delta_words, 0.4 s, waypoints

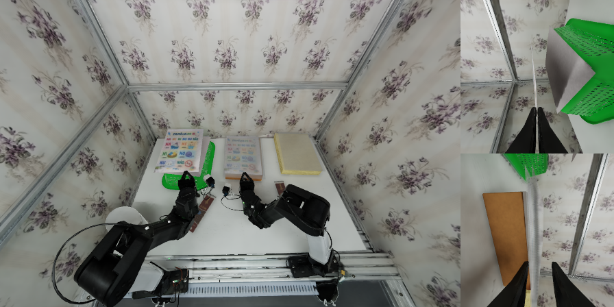R 71 692 436, -7 10 99, 0 -100 10, 35. L -201 609 400, -28 6 96, 0 100 -6, 2. Camera 786, 0 76 65, 100 0 0

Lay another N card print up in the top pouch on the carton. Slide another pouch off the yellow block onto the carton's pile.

R left 2 down 4 near 5 tipnear 1 tipright 1 open 1 L right 0 tipaway 0 close 2
